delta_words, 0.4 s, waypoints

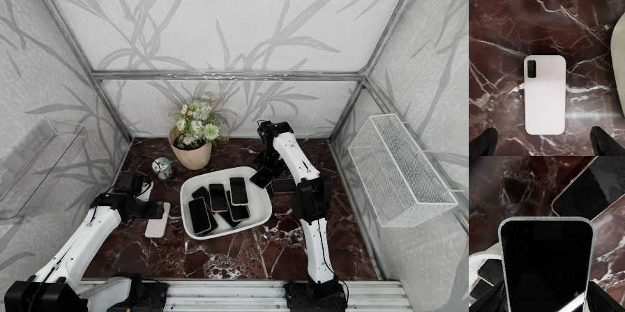R 137 721 481, -4 100 -3, 75 1 -66, 72. L -322 733 319, -1 94 33, 100 1 -1, 87. Camera 847, 0 78 62, 100 0 0

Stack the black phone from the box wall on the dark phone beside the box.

R right 105 down 32 away 10 tipaway 2 cw 40 tipright 7 close 15 L open 1
